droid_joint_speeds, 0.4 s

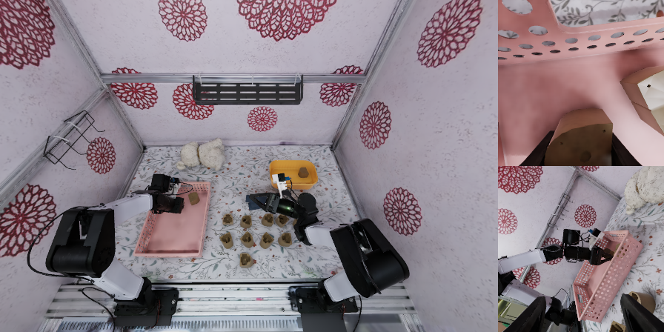R joints 18 92 26 70 -52 65, 299 -66 197, 33 94 4, 48 -14 -87, 72. L joints -2 99 52 -22 2 4, 360 288 21, 37 -4 -93, -12 -99 0, 44. Camera -52 -41 799, 64 -1 -77, -1 -100 0

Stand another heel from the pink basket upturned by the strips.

[0.00, 0.00, 0.00, 0.00, 0.00, 0.00, 0.17, 0.01, -0.28, 0.07, -0.21, 0.04, -0.02, 0.65]
